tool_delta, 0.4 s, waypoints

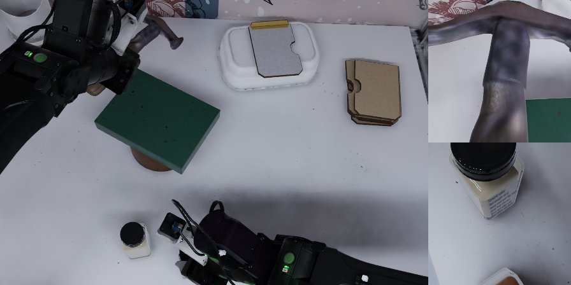R -14 730 157, -58 77 26, 41 1 91, 44. L -135 585 465, 20 71 68, 85 22 -48, 31. Camera 833, 4 89 45, 100 -4 0

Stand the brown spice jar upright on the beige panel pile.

R513505479499499501456 L500500500500500500470
